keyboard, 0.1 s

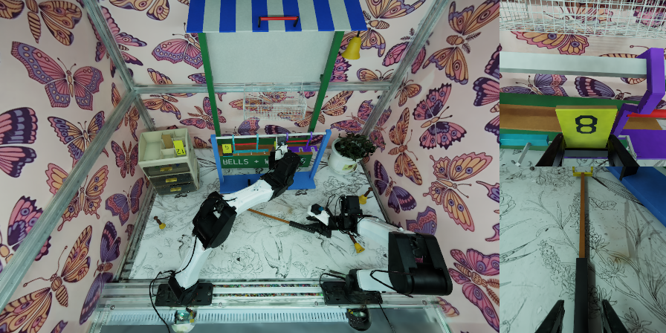R 245 834 368, -76 59 28, 34 -1 94, 30. L 119 642 614, -3 15 99, 100 -7 4, 35. Camera 903, -1 78 63, 100 1 0

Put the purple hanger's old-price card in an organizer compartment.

R> x1 L> x3
